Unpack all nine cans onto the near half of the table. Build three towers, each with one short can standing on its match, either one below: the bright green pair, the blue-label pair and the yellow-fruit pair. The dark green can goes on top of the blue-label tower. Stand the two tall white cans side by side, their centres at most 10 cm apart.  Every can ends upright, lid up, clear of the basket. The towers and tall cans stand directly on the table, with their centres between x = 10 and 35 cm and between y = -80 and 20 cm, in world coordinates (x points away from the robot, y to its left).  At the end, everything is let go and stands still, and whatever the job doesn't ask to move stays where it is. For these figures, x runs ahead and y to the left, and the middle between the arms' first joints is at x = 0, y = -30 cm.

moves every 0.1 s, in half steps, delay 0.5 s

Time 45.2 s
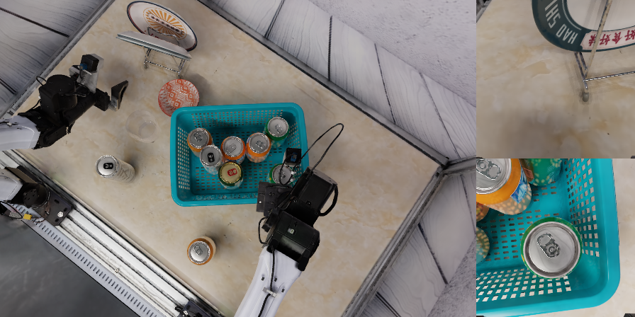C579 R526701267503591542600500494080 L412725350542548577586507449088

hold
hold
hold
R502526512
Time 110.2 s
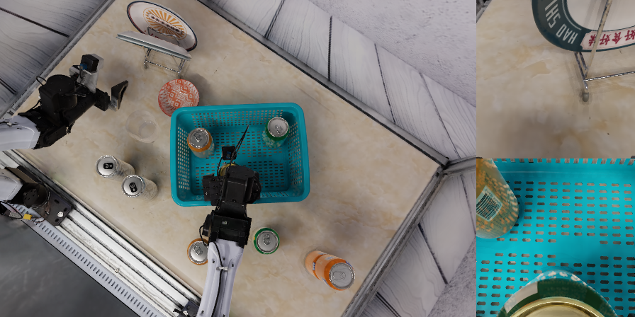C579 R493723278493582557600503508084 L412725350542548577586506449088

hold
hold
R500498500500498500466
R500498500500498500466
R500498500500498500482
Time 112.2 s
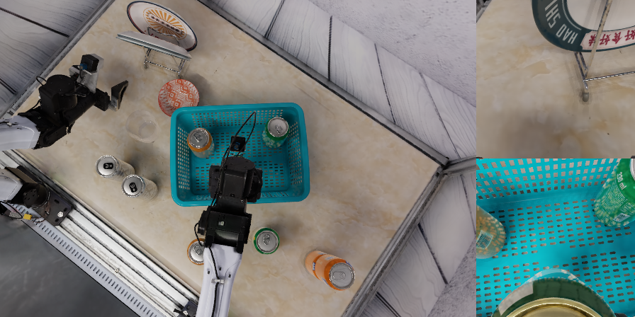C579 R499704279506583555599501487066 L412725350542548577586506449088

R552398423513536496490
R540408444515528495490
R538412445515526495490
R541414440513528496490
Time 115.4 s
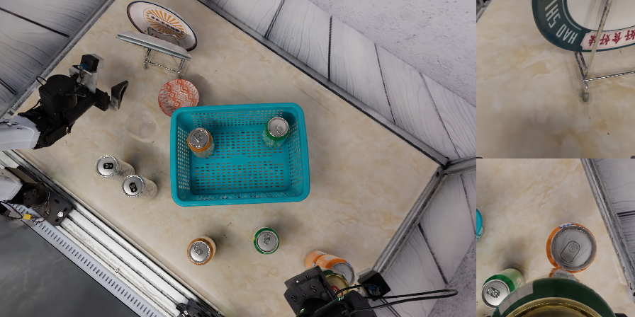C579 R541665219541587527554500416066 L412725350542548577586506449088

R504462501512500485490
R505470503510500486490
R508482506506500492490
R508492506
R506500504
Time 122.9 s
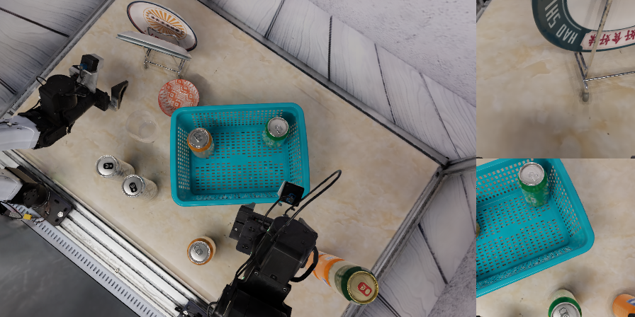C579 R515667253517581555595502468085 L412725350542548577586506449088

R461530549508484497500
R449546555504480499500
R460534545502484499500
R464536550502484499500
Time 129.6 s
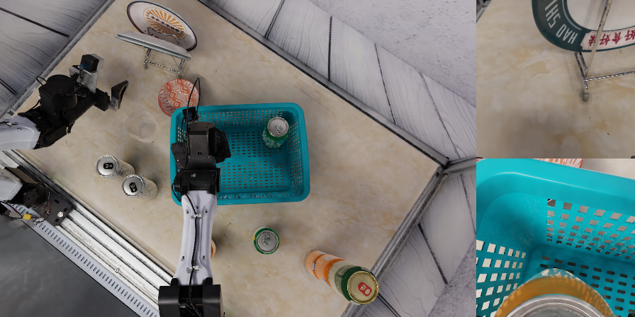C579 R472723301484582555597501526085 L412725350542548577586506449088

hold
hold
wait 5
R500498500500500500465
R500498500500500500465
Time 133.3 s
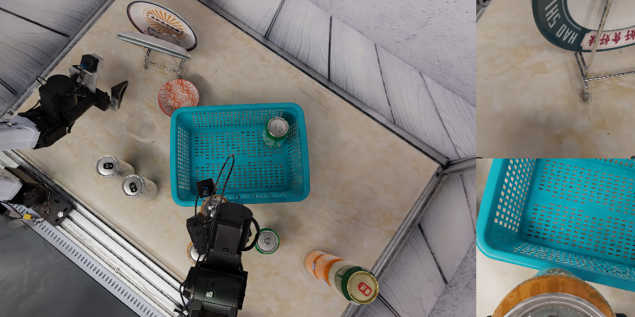C579 R487690251485585551596501527066 L412725350542548577586506449088

R494484449512490504490
R488478464512490504490
R487480473512490504490
R487482479512490504490
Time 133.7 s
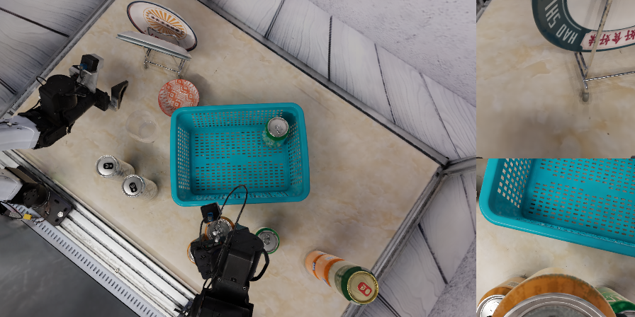C579 R489690240485585550596501527066 L412725350542548577586506449088

R488484483512490504490
R489484485512490504490
R487482487514492504490
R487482487514492504490
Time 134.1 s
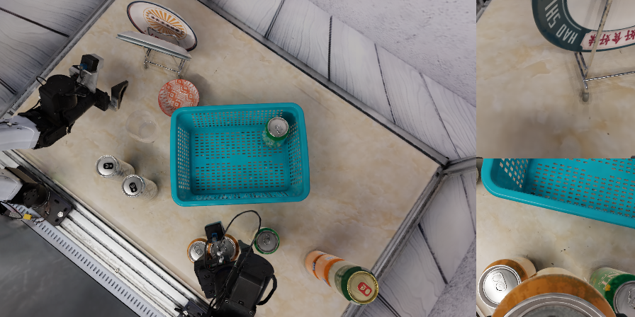C579 R490690232485585550596501527066 L412725350542548577586506449088

R487482487514492504490
R487480494512492504490
R485480499512492504490
R484478503512492504490
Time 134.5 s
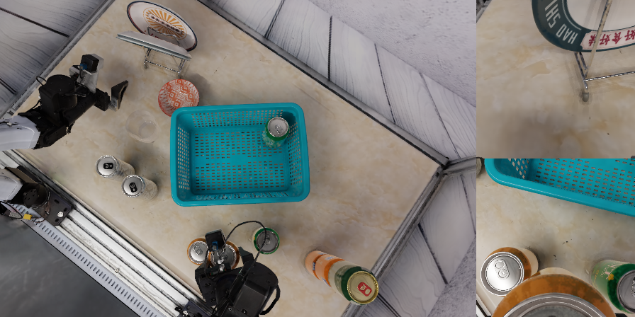C579 R491691229485586549596501528066 L412725350542548577586506449088

R485478505512494504490
R487478506514494504490
R487478506514494504490
R489480506512494504490
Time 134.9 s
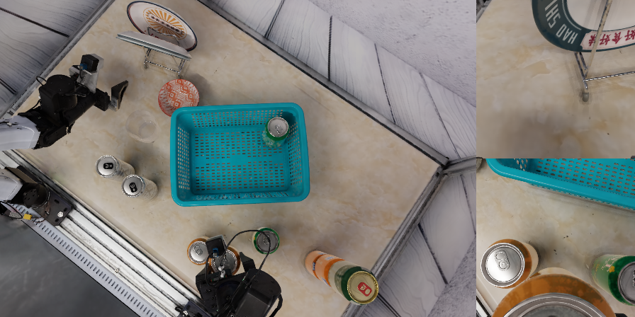C579 R491692226485586549596501529066 L412725350542548577586506449088

R492484507509496503490
R496490506505498503490
R499492504
R501492504
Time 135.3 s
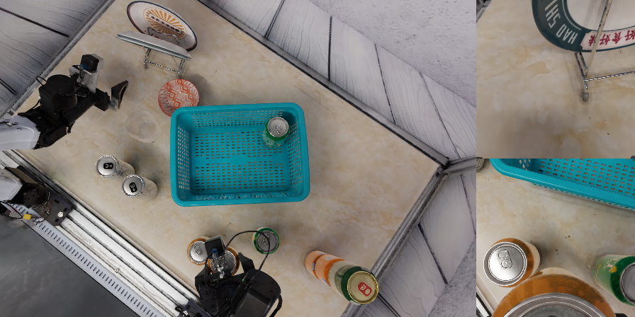C579 R490691226483585550595501530066 L412725350542548577586506449088

R503494503
R503494503
R503494503
R503496503
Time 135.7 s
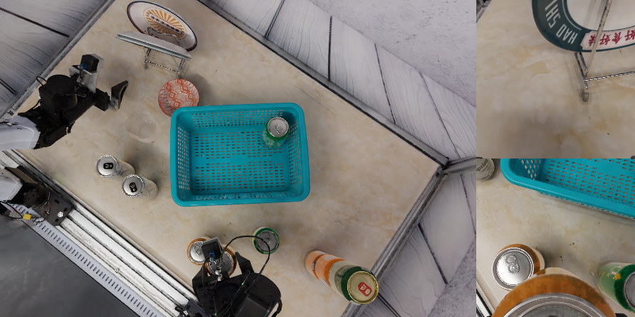C579 R489690227481583553595502532066 L412725350542548577586506449088

hold
hold
hold
R477502506
R453504510
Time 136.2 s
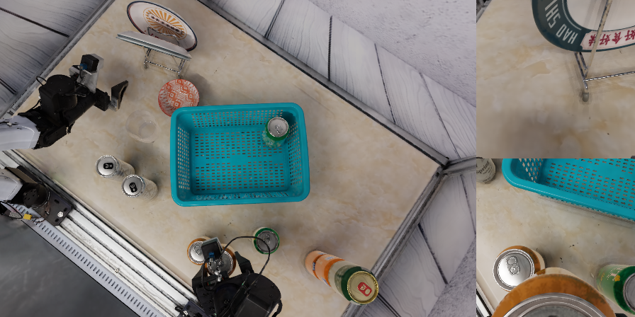C579 R489689227481582553595501532066 L412725350542548577586506449088

R456504508
R463510504500510500490
R477522506497516499490
R473526509497514497490
R482522508497514497490
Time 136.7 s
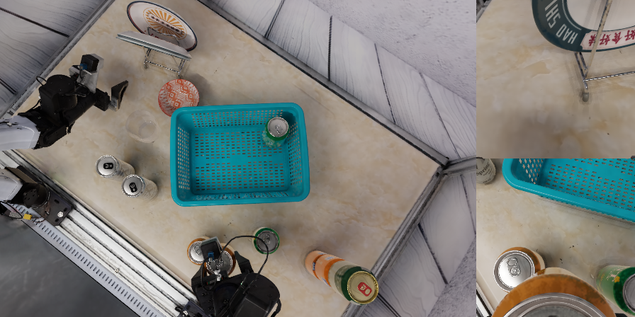C579 R485688228479582553594501535066 L412725350542548577586506449088

R495522510499516496490
R504524511501516496490
R503528509501514496490
R503526509501512496490
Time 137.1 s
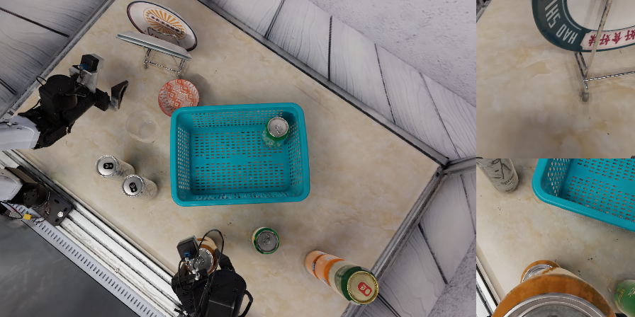C579 R476689228476582553593503538066 L412725350542548577586506449088

R505518509503510495490
R510518509504508494490
R511522509504508492490
R511524507502506493490
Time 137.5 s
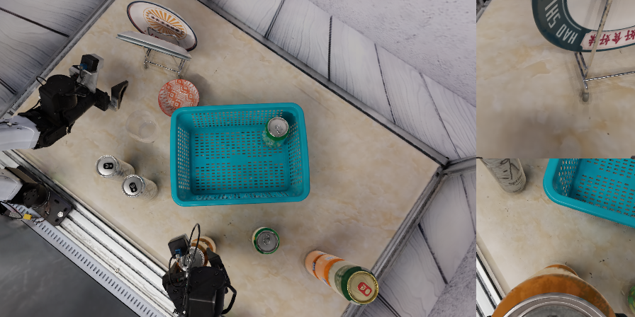C579 R473691229477582552594504535066 L412725350542548577586506449088

R511520507502506493490
R511514507504506494490
R511512507504506494490
R511510507502506493490
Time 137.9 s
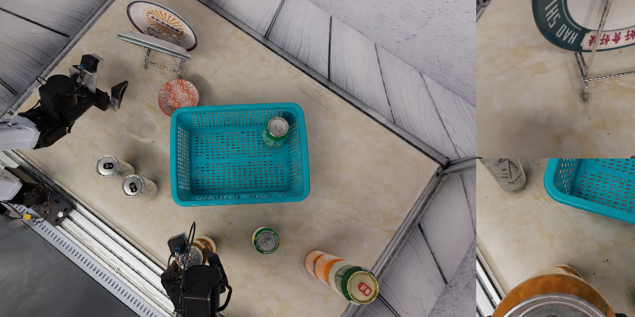C579 R473693229478582553594504534066 L412725350542548577586506449088

R511510507502506493490
R511510507502506493490
R508510506503506495490
R505504503
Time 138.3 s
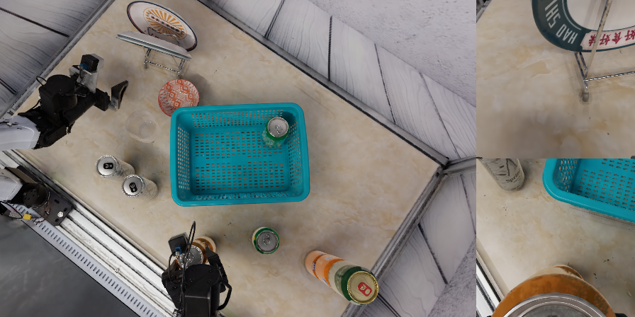C579 R473694229478582552594504534066 L412725350542548577586506449088

R504502501
hold
hold
hold
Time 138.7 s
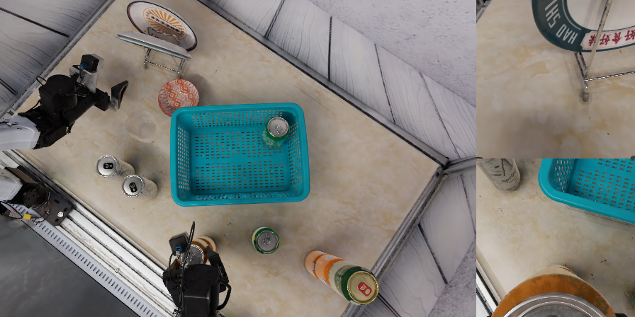C579 R474695230480582553595502532066 L412725350542548577586506449088

hold
R500500500498500501520
R500500500498500501520
R499502498498500501515
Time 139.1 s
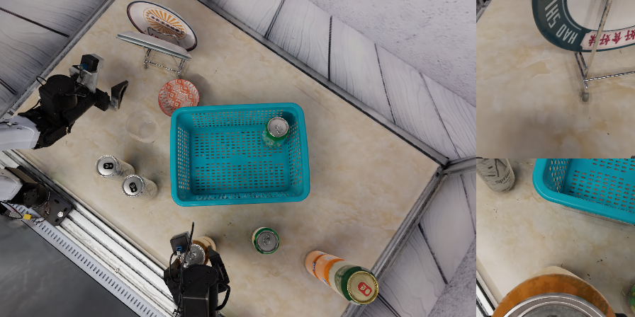C579 R474695230482582554595501531066 L412725350542548577586506449088

R499506492494500500500
R499508490492500501500
R501508489492500501500
R499470492494504500500
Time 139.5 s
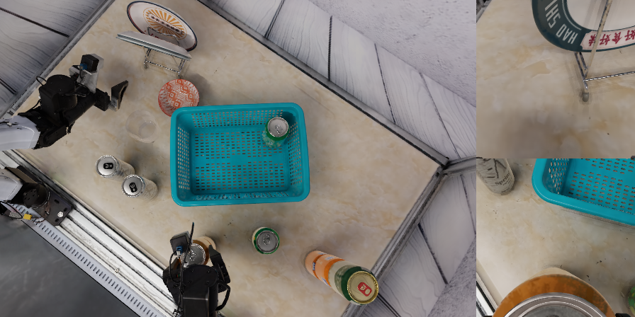C579 R474695231482581556595500531084 L412725350542548577586506449088

R498432494496510501500
R500398513501518502500
R506396525498524501500
R524436540492532501500
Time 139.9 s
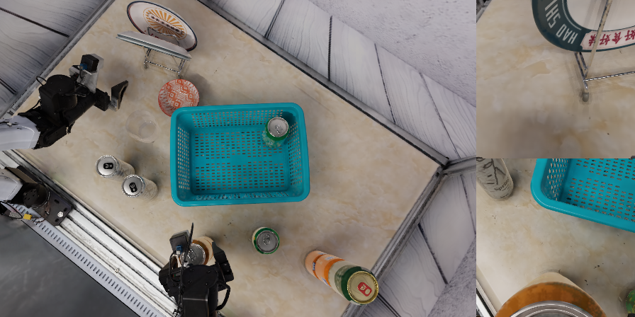C579 R474695231482581556595500531084 L412725350542548577586506449088

R539470554489538499500
R535500537489530499500
R541516541493530498500
R548518549497530499500
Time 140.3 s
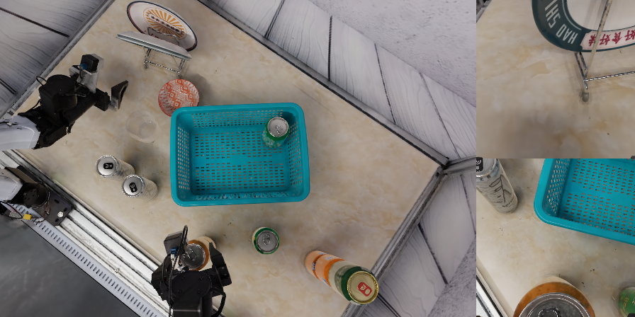C579 R473678233483578561596501527084 L412725350542548577586506449088

R556520568501534497500
R543516559501524497500
R542518564505524496500
R548518566508526497500
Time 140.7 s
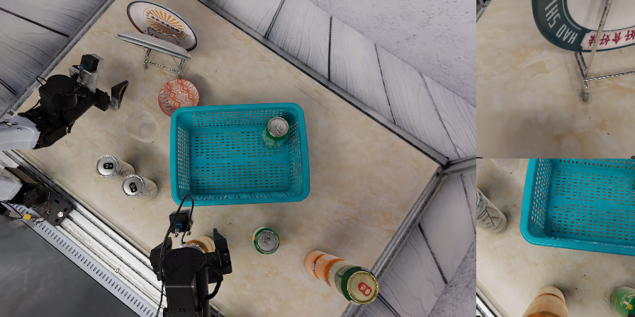C579 R476676241490581557599503513084 L412725350542548577586506449088

R555526576506530498500
R546526561503524497500
R544526561503524497500
R547524564505526496500
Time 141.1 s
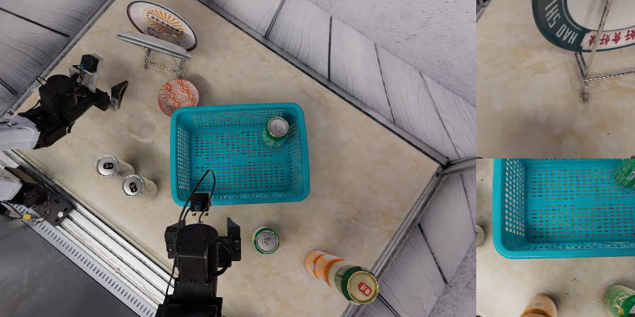C579 R482679249498583556600503500084 L412725350542548577586506449088

R556532574505530496500
R548524560505524496500
R548518562507524496500
R552512567509526497500
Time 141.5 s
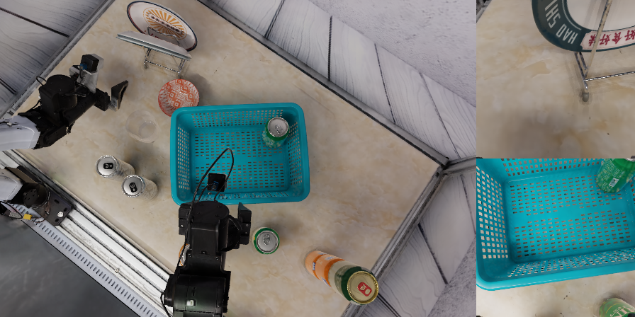C579 R488683259504583556599503489084 L412725350542548577586506449088

R560520579507530496500
R548520562505524496500
R548520560505524496500
R551518563505526496500
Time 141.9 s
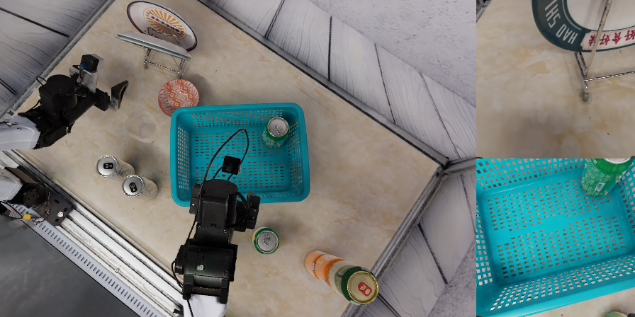C579 R494690267510583554597502478084 L412725350542548577586506449088

R561522576507530496500
R551522559505526496500
R549526551503526495500
R548520549503526495500
